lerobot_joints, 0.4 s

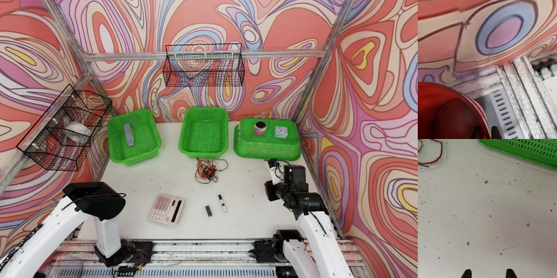R joints 0 41 35 -47 -8 -12, 220 -281 148, 62 15 -77, 25 -97 1, 27. L joints 146 65 58 -70 40 71, -107 512 197, 23 63 -75, 94 -34 0, 8. Camera -122 -52 853, 65 3 -76, 0 -100 -3
{"right_j1.pos": 0.4, "right_j2.pos": 40.7, "right_j3.pos": 35.3, "right_j4.pos": -46.5, "right_j5.pos": -8.0, "right_j6.pos": -11.9, "right_grip.pos": 30, "left_j1.pos": 145.6, "left_j2.pos": 64.6, "left_j3.pos": 57.8, "left_j4.pos": -70.4, "left_j5.pos": 40.0, "left_j6.pos": 71.4, "left_grip.pos": 9}

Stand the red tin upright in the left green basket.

{"right_j1.pos": 0.4, "right_j2.pos": 40.7, "right_j3.pos": 35.3, "right_j4.pos": -46.5, "right_j5.pos": -8.0, "right_j6.pos": -11.9, "right_grip.pos": 28, "left_j1.pos": 145.6, "left_j2.pos": 65.2, "left_j3.pos": 59.5, "left_j4.pos": -72.6, "left_j5.pos": 41.1, "left_j6.pos": 71.6, "left_grip.pos": 0}
